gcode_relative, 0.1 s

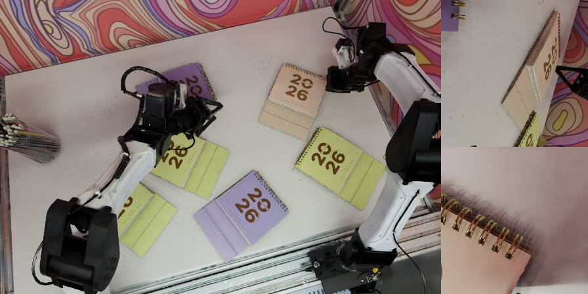R 463 -421 24, 26 13 -96, -21 -96 -19, 0. L 446 -60 88, 25 -83 -50, 22 -46 86, 49. Camera 142 4 790, 28 -7 -96, -25 -97 0

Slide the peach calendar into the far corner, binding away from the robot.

T1 G91 G1 X5.9 Y2.2 Z-0.2 A-0.2 B-0.5 C0.3 S0.0
T2 G91 G1 X0.0 Y0.0 Z0.0 A0.0 B0.0 C0.0 S49.2
